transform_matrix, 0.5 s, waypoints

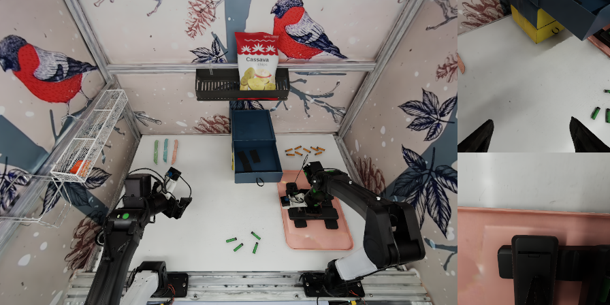R 252 -238 60, -1 17 -99, 100 2 0, 0. L 243 229 217, 62 -44 -65, -57 -82 0, 80. Camera -116 53 880, 64 1 -77, 0 -100 -1
right matrix: -0.019 1.000 -0.008 0.252 0.985 0.020 0.170 -0.238 0.170 -0.004 -0.985 0.060; gripper: 0.000
left matrix: 0.532 -0.571 0.625 0.243 -0.369 -0.821 -0.436 0.229 0.762 0.001 -0.648 0.217; gripper: 0.080

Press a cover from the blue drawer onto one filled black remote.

right matrix: -0.016 0.999 -0.043 0.245 0.988 0.022 0.152 -0.241 0.152 -0.040 -0.988 0.039
left matrix: 0.535 -0.571 0.623 0.243 -0.373 -0.821 -0.432 0.228 0.758 -0.001 -0.652 0.217
